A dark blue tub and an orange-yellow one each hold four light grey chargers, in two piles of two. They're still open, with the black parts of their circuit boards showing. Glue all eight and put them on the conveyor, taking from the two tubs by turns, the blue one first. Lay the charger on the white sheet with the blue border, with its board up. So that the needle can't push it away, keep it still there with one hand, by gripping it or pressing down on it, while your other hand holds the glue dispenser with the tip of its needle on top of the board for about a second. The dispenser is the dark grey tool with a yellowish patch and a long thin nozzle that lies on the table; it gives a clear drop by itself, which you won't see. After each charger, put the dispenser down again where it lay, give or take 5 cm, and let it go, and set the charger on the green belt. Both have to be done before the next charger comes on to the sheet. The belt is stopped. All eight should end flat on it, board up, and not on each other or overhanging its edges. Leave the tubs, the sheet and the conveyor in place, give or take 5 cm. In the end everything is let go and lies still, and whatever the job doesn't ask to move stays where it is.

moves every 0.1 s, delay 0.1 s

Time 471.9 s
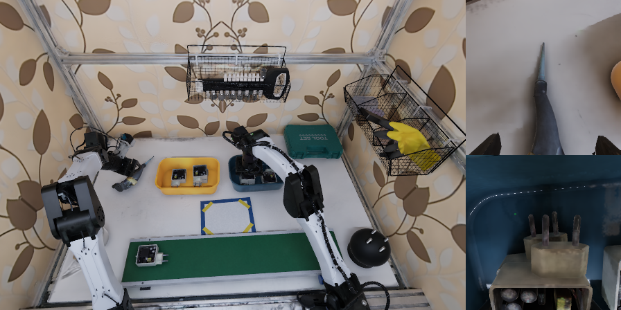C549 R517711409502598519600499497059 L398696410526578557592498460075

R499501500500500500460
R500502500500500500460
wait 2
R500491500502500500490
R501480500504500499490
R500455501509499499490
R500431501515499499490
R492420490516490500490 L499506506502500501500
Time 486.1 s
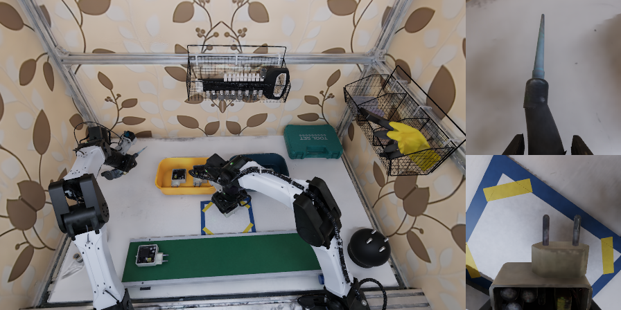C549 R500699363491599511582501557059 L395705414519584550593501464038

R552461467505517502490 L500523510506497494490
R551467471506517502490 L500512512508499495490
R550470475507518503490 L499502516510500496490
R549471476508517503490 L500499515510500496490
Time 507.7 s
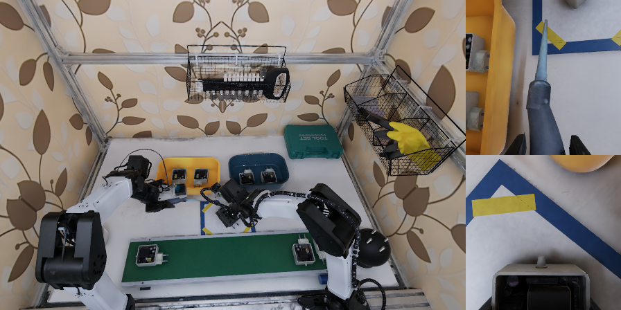C549 R492717369467587536573500568059 L452698364549585520504521402036

R500502498 L548493502509502497490
R500502499 L536488508509500497490
R500502499 L518486511507498497490
R500502498 L508487510506498497490
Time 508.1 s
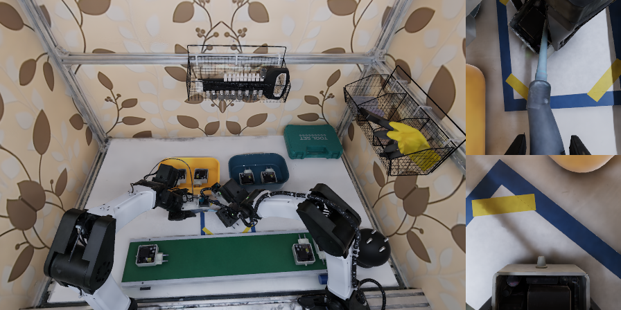C549 R492717369467587536573500568059 L466700362550584520499523403036

R501502498 L502488509505498497490
R501502498 L501488508505499498490
R501502498 L501488507505499498490
R501502498 L501488506504500498490
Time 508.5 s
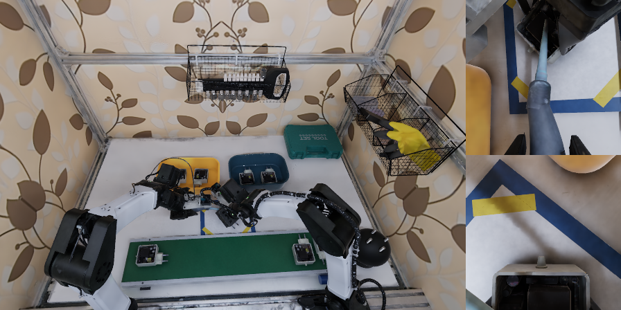C549 R492717369467587536573500568059 L466700363550584522501524403036

R501502498 L502489505504500498490
R501502498 L502489504504500498490
R501502498 L502490503503500498490
R501502498 L502490503503500498490
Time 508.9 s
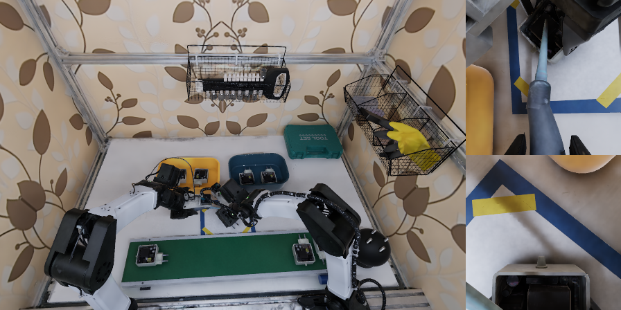C549 R492717369467587536573500568059 L466699364550583523501526403036

R501502498 L502491502
R501502498 L502494501
R501502498 L501496501
R501502498 L501499500
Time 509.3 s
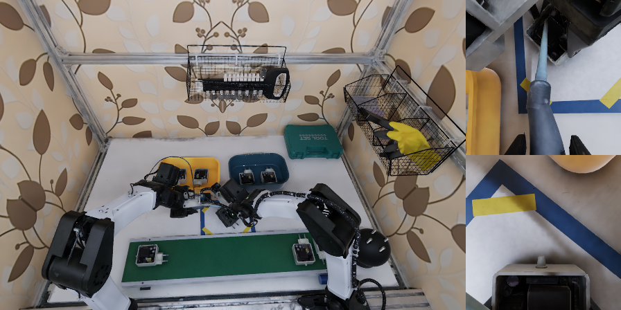C549 R492717369467587536573500568059 L466697364551583525502528404036

R501502498
R501502498
R501502498 L501509498497501500490
R501502498 L500518497494501501490
R501502498 L500524496493501502490
R501502499 L499529495491500503490
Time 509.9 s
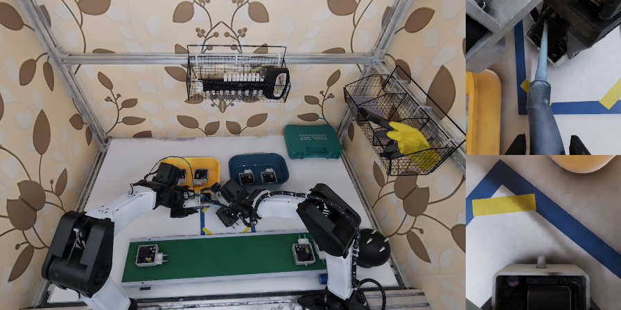C549 R492717369467587536573500568059 L467698364551583523501526404036

R501502498 L499524496493500502490
R501502498 L499517497495500502490
R501502498 L499512498496500501490
R501502499 L499511498496500501490
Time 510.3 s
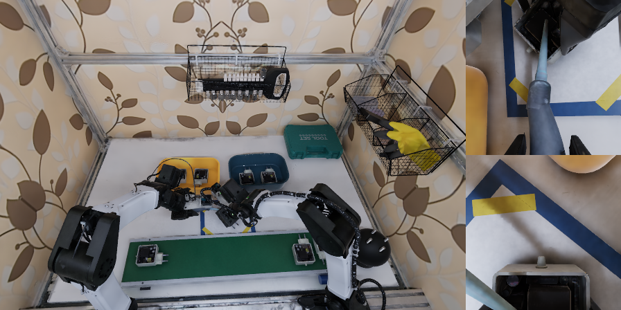C549 R492717369467587536573500568059 L467702364550584520501523403036

R501502498 L499512498496500501490
R501502498 L499511498496500501490
R501502498 L499510498497500501490
R501502499 L499505499
R501502499 L500504499
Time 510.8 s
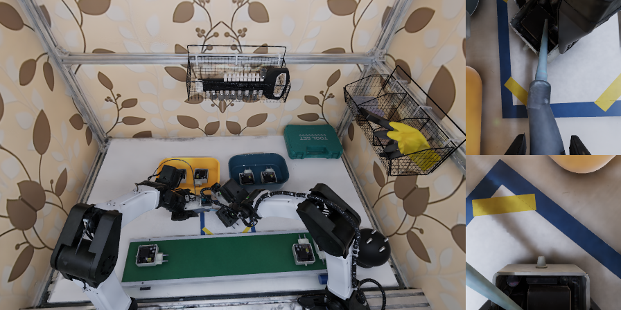C549 R492717369467587536573500568059 L467703363551584519501521402036

R501502499 L499504499
R501502498 L499504499
R501502498 L498503499
R501502499 L499502499
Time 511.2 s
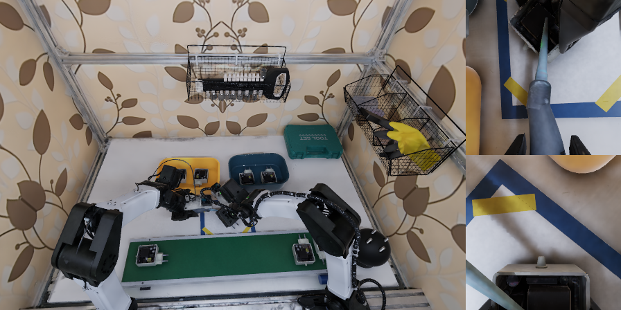C549 R492717369467587536573500568059 L466704363551584518501521402035

R501502499 L498502499
R501502499 L498502499
R501502498 L498502499
R501502498 L499502499
R501502498 L499502499
R501502499 L498502499
R501502498 L498502499
R500502498 L498501499
R501502499 L499501499
R501502499 L499501499
R501502498 L499501499
R501502498 L499501499
R501502498 L499501499
R501502499 L499501499
R501502499 L499501499
R501502498 L499501499
R500502498
R501502499
R501502499
R501502498
R501502498 L501490501503501499490
R501502499 L503480503506502498490
R501502498 L489472503507503498490
R501502498 L476465503508503498490
R501502499 L451456508507501497490
R501502499 L434449516507498495490
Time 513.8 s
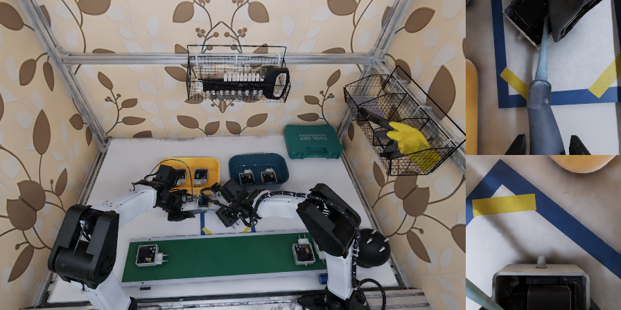C549 R492717369467587536573500568059 L459702362547586518501520402035

R501502498 L429443530507490493490
R500502498 L433441537506484491490
R501502498 L444452546503475487490
R501502499 L450468555499468484490
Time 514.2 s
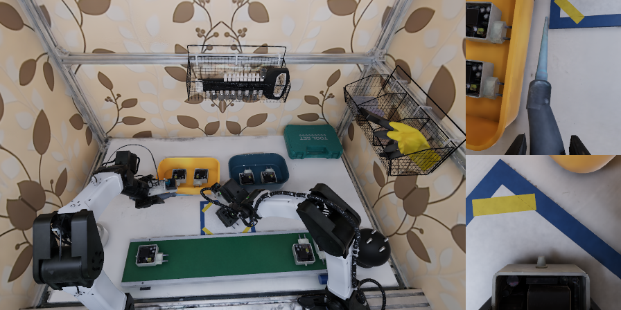C549 R492717369467587536573500568059 L430687374542585532522525406035

R501496499 L456487558495462482490
R501491499 L458494560494457481490
R500476500499502499490 L458490564496454481490
R499461501499504499490 L455485571499451482490
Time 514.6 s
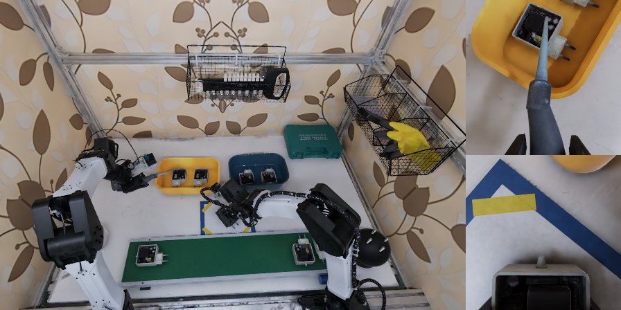C549 R492717369467587535573500569059 L415690389537584539560510421035

R498442503500507499490 L450484580505453485490
R497426507503510501490 L448487585509456488490
R489414506508517504490 L459509567509467491490
R484408500510522505490 L471528549508477492490
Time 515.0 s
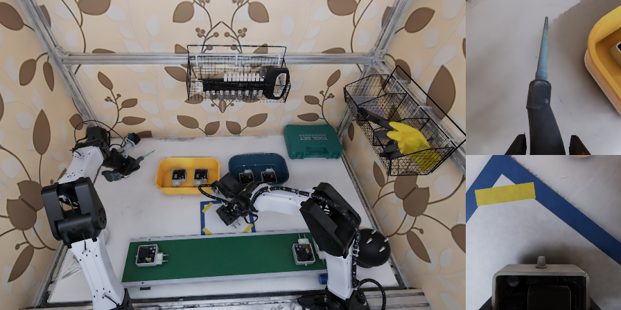C549 R493710367474592529577502564059 L399693411524582552589503454035

R476420485511525504490 L486537524506487494490
R471434476511527504490 L494537513505493495490
R471450469511528503490 L497525509506497497490
R472460468511529502490 L496512513508498498490
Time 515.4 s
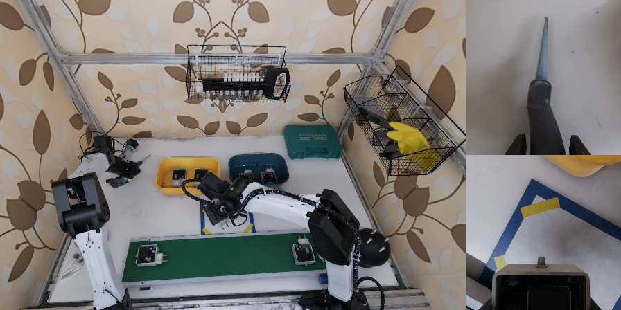C549 R483697356480592534586500551059 L397712411523584549593496464035

R472467471511530502490 L495501516510499499490
R473471473511530501490 L496499515510499499490
R472469474512531503490 L497501511508499498490
R470465474513531504490 L498504509506500498490
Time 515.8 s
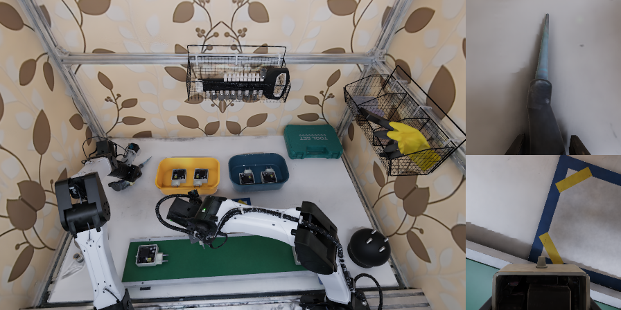C549 R473697342492592538595495532059 L397714413522582552593498464035

R458467476513527511490 L498502508505500497540
R448471479513524517490 L498502508505500498540
R466484487513518515490 L499502507505500498535
R485495496512514512490 L499502505504500497500
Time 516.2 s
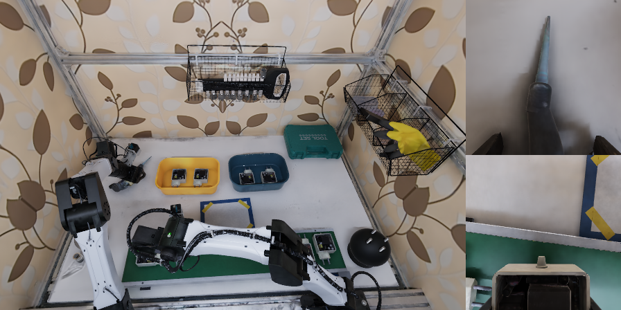C549 R457698329491590543599503513059 L396714414521582554593499464074

R504495504511510507490 L500491503503500497500
R506491510511507506490 L501482500501500497500
R498474514512505509490 L503462496502502496500
R493465515512504511490 L504441493504503496500
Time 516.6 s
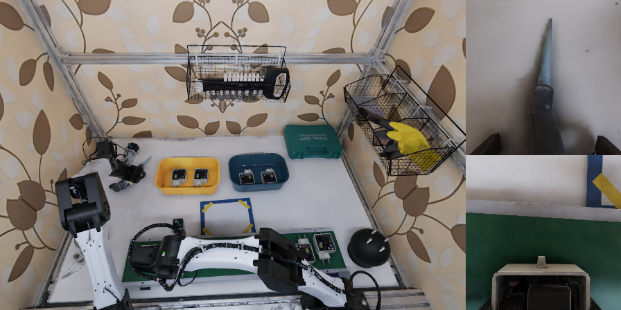C549 R461707326498590543600498509059 L396714413522582553593498464075

R493465515511504510490 L505436489506504497500
R493465515511503509490 L505436487509505497500
R493465515511503509490 L505450491509505497500
R493465515511503509490 L506472492505504497500
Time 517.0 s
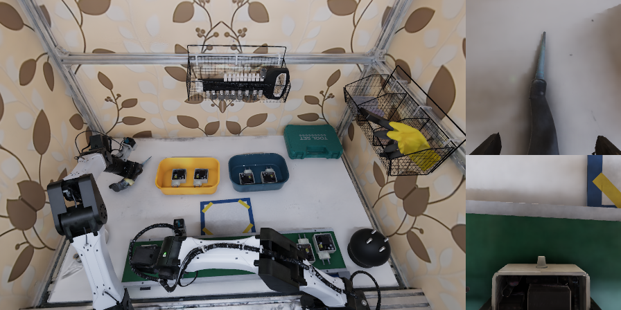C549 R461707326497590544600500508059 L396700410523580556593500463075

R495465514510503508490 L506487495502504497500
R497467512508502507490 L506491496502503497500
R499474509506502505490 L506490497502503497500
R499485506504501503490 L505489498503503497500
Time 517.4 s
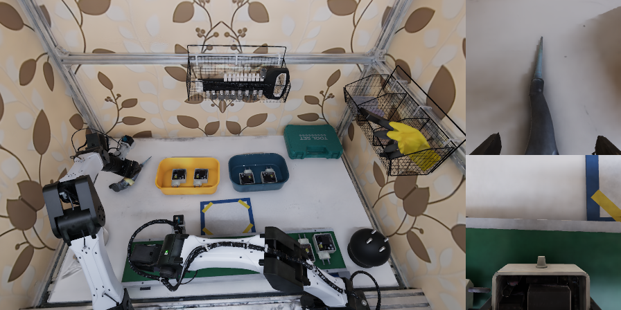C549 R459699329491586550600507506059 L397699409524580555592499462075

R500497504 L504488499503502498500
R500504501 L502489500503501498500
R500504501 L500489501
R500505500 L499491501
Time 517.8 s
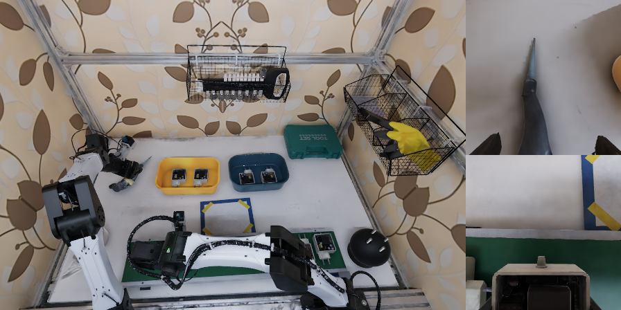C549 R460697330491585552600508506059 L398698409527579556592497460075

R499504500 L499496501
R499504499
R499504499
R499504499
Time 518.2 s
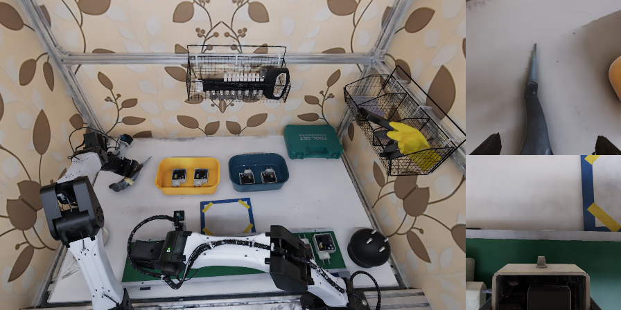C549 R460697330491585552600508506059 L398696409527578557592497460075

R499504499
R499504499
R499504499
R499504499
R499503499
R500502499
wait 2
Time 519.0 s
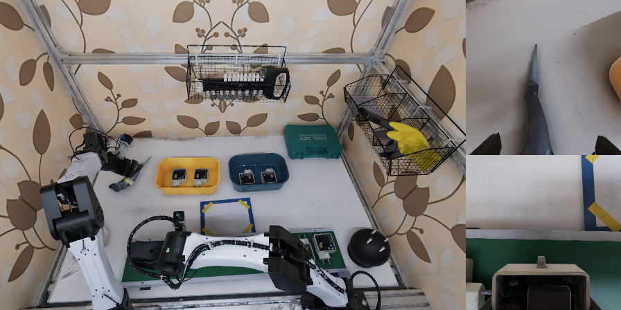C549 R459698330491585552600507506059 L398696409527578557592498460075

hold
R501506499500500498490
R501511499499500497490
R502518499499500495490
R503523498499500494490
R504522498499500494490
R504519498499500495490
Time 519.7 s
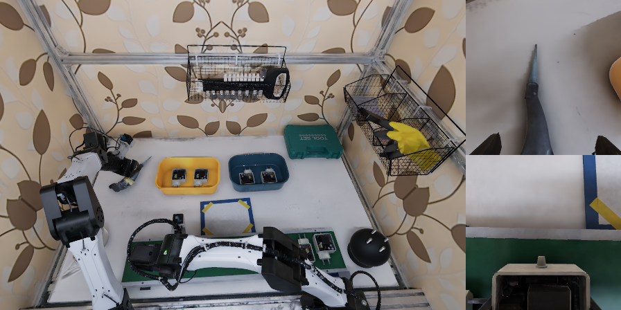C549 R460704330495586551600502506059 L398696409527578557592498460075

R503516498499500496490
R503515498499500496490
R503511498499500497515
R502509499499500498514
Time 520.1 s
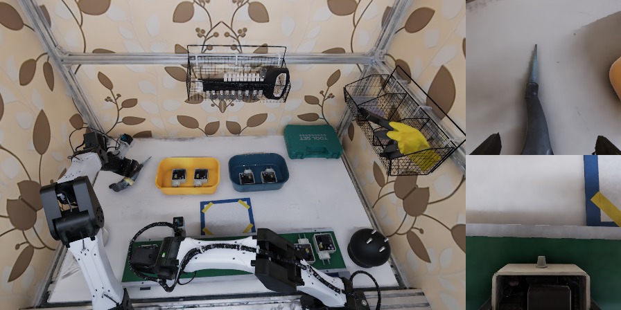C549 R460707330497586551600500506065 L398696409527578557592498460075

R502504499500500499514
R502499499500500500500
R502488499500500502500
R502478499500500504500
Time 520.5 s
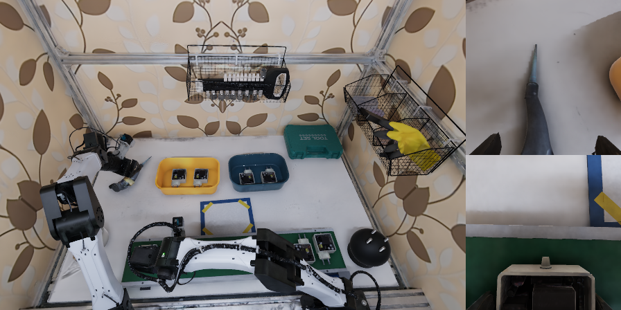C549 R460707330497586551600501506073 L398696409527578557592498460075

R501454499501499507500
R499431500501498511500
R512428512499497510500
R525436524496495507500
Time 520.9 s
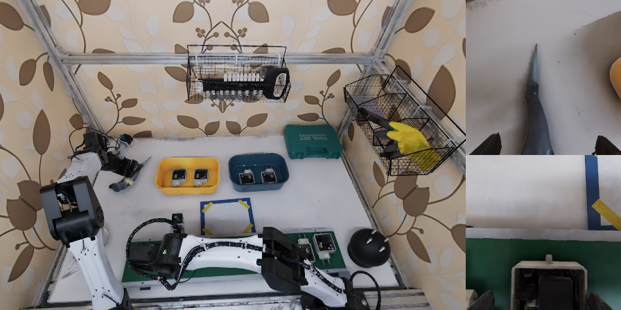C549 R458695331489585552599509507073 L398696409527578557592498460075

R549463539493496500500
R564489547491496495500
R570506547490495493500
R565507544490493495500
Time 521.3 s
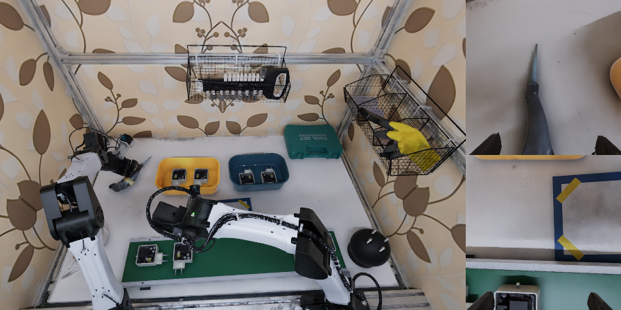C549 R477687348492588546600507503073 L398696409527578557592498460075

R559501543490492498500
R555496543491492499500
R556496543491492500505
R557499541490491499505
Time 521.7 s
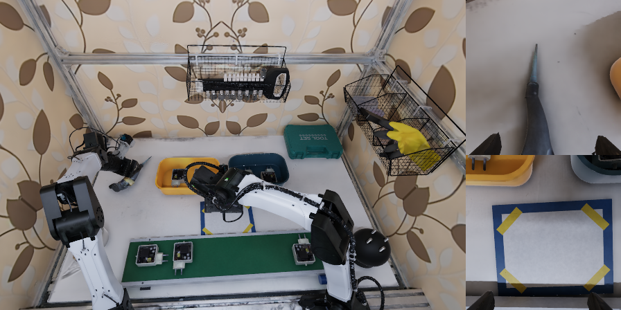C549 R497688367496592538600503502075 L398696409527578557592498460075

R559501539489491498505
R559501538489491498500
R557501538489491498500
R555504539488492498500
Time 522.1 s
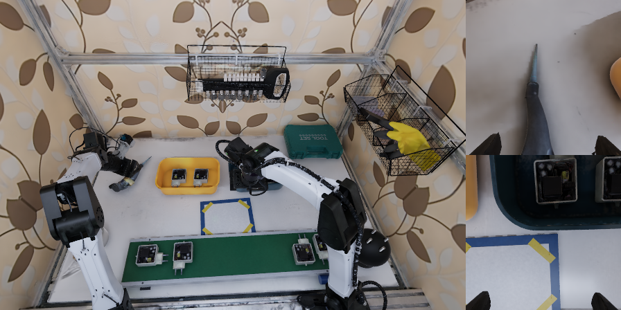C549 R520687387498595531600501502079 L398696409527578557592498460075

R553511542488492498500
R552513544489493498500
R541518539492494500500
R530523533495496501500
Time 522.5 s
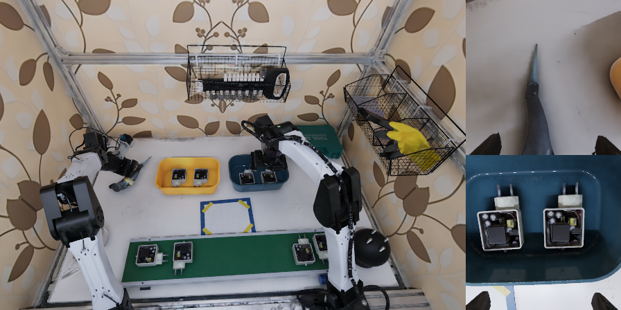C549 R536689405500597526600499501079 L398696409527578557592498460075

R513530510493495501500
R502533496492495500500
R494524491494495501500
R493517491495496501500
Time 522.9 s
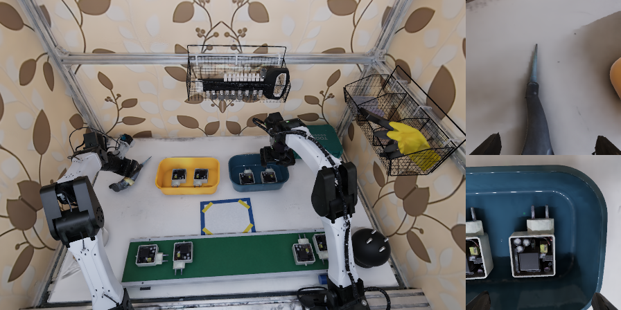C549 R543696408502598522600498502079 L398696409527578557592498460075

R492512494496497502500
R492510494497498502500
R492510494497498502500
R493510494497498502500
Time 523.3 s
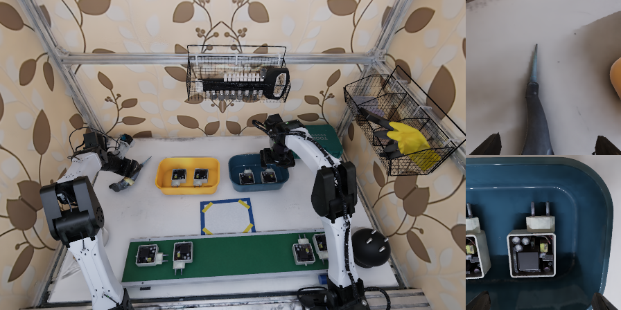C549 R542697408501598521600498503079 L398696409527578557592498460075

R494509494497498502500
R495507495497498501500
R497504497
R499502499
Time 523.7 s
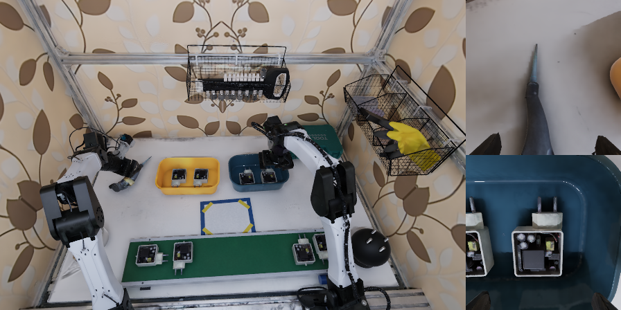C549 R541699407500598519600500505079 L398696409527578557592498460075

hold
hold
R501498500
R501498500
R501498500
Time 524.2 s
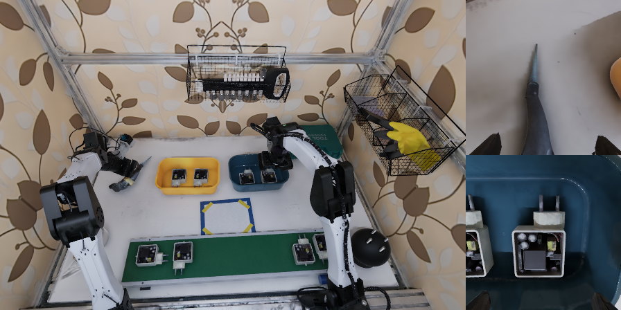C549 R541700407500598518600499505079 L398696409527578557592498460075

R500498501
R500498501
R500498501
hold
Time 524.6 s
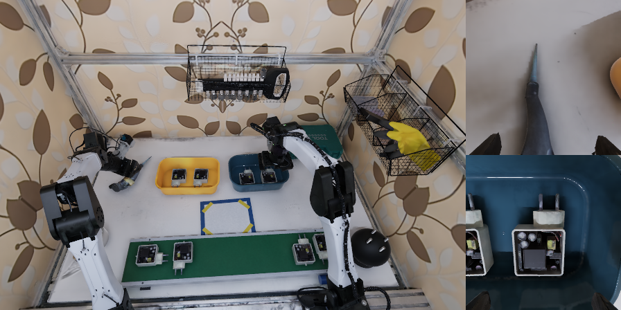C549 R541699407500598518600499505079 L398696409527578557592498460075

hold
R496507508503500501500
R492515515505499502500
R491528517505499501500
R492540514
R496545507499499500500
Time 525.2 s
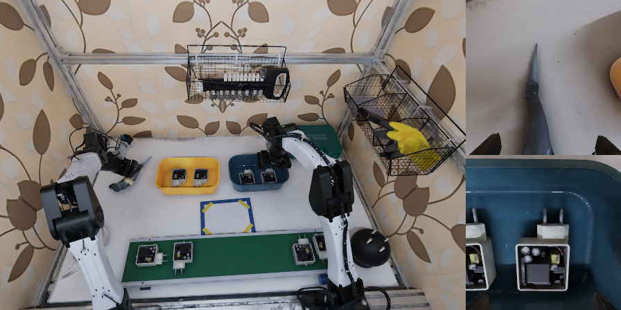C549 R539704410498598522600500505079 L398696409527578557592498460075

R500544503498499499500
R501533502
R502524500499500500500
R502514501
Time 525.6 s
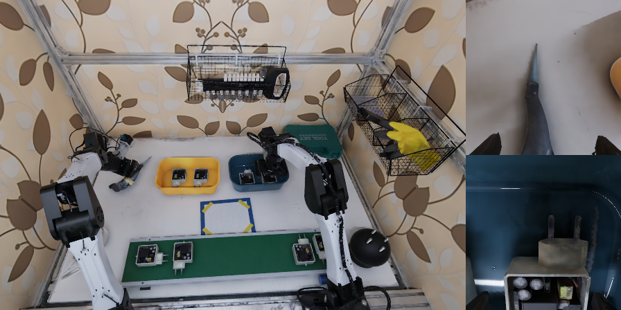C549 R539715410499598518600499506079 L398696409527578557592498460075

R502509501
R502507500
R502507499
R502507498
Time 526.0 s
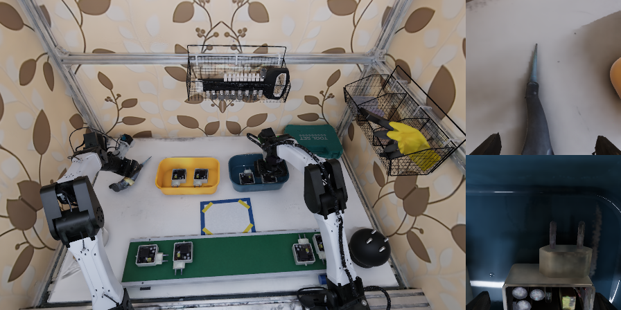C549 R538716411499598519600500506079 L398696409527578557592498460075

R503507498
R502506498
R501504499
hold
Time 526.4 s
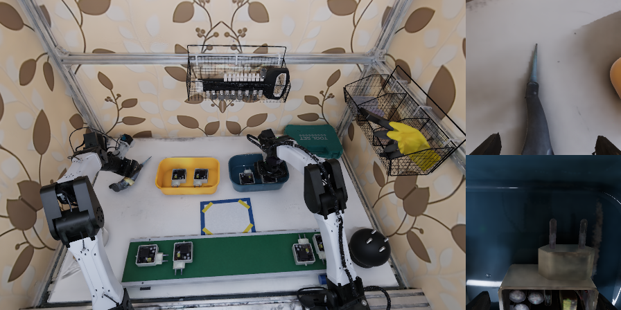C549 R538717410499598519600500506079 L398696409527578557592498460075

hold
hold
hold
hold
R500501499500500500487
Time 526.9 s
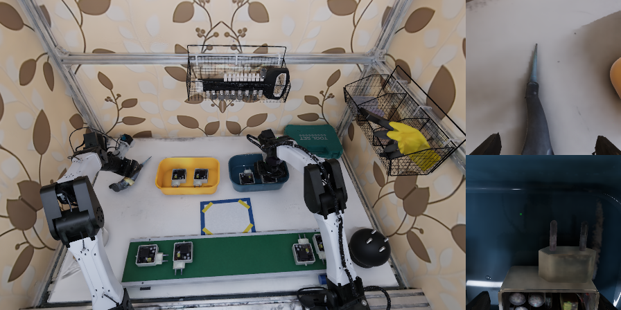C549 R538718410499598519600500506079 L398696409527578557592498460075

R500501499500500500487
R500500500500500500460
R500499501500500500460
R499498501500500500460
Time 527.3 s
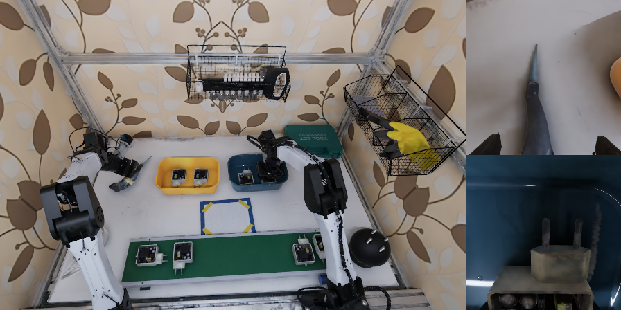C549 R539718410500598518600499506059 L398696409527578557592498460075

R500498501501500500460
R500498501501500500460
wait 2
R501487498499500500490
R501475496498500499490
R501448497
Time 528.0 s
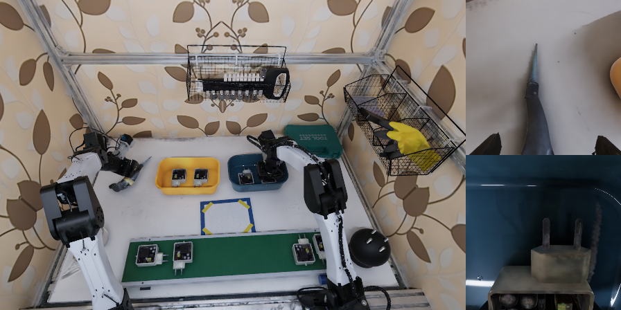C549 R539717409500599517600499506059 L398696409527578557592498460075

R500425500501500500490
R492417499504496501490
R486422491504492501490
R469448465500484500490 L498506506502500501500
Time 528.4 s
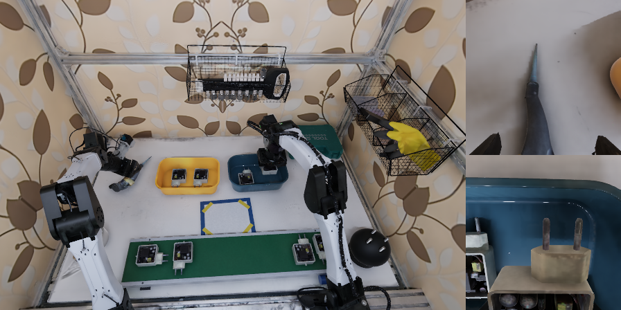C549 R537696413498598522600500508059 L398696409527578557592498460075

R452468445498477499490 L495512512504501502500
R439482431498471499490 L494528513503500502500
R434481432500469500490 L494541512
R431477444506469504490 L496541508500500501495
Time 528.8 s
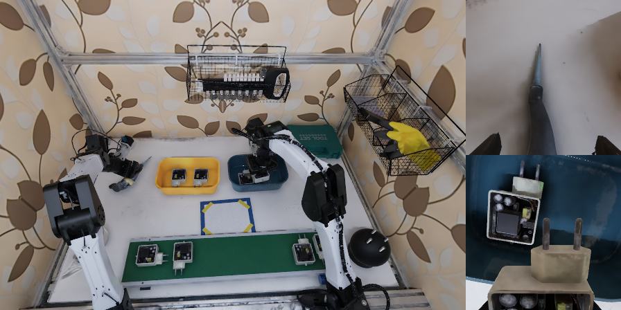C549 R517695389496599512592499539059 L397706411527578557592497460074

R430475455510471507490 L498536507500500501495
R432487462512473509490 L498521507501500501495
R432499466512475510490 L499511506
R455522473508483507490 L499504505
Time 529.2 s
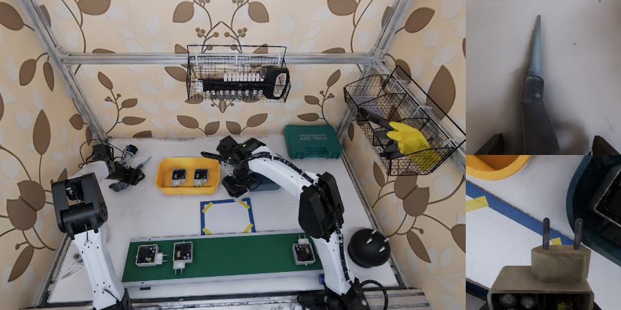C549 R498697374490599514579499562059 L397715412527579555592496460069

R476539481504490504490 L499501504
R494535491502496502490 L498500503
R501524500503499502490 L498500502
R496508507504500503490 L499500502
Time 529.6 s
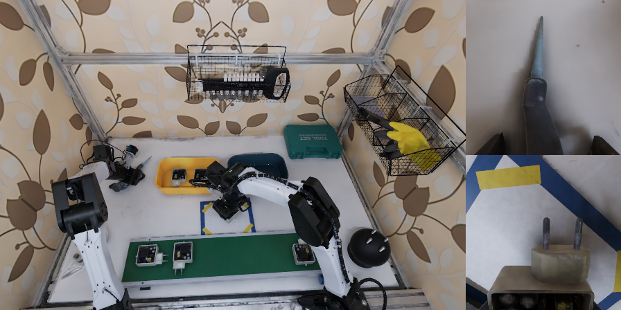C549 R495712365490599510572500569059 L396715412527578556592497460069

R495500508504500503490 L499501501
R496496507504500503490
R497495506503500502490
R499496504
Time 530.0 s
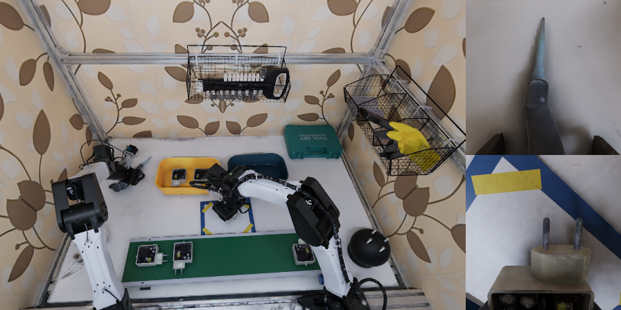C549 R494713366488599512572500570059 L396715413526578557592498460069

R499495504
R500495503
R500496503
R500496503
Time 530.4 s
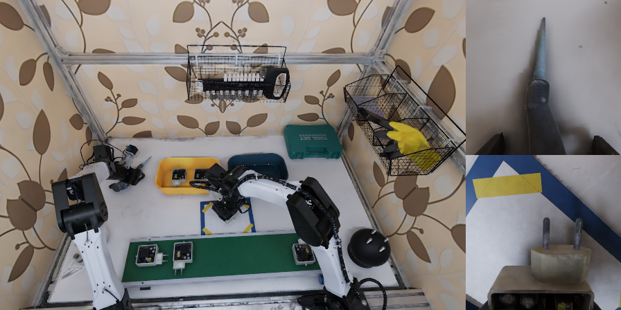C549 R493713366488598512572500570059 L396715413526578557592498460069

R501496502
R501496502
R501496501
R500496501
R499496500
